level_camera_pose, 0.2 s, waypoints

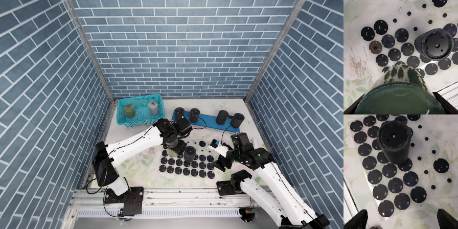R 234 739 298, -51 81 28, 50 2 86, 86. L 7 689 339, 11 97 23, 86 3 -51, 78. Camera 883, -1 78 63, 100 1 0
R558685325449581528550502586086 L502672335511597523586503449078

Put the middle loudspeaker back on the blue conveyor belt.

R553684330450580534557500582087 L493670334515595526585501447066
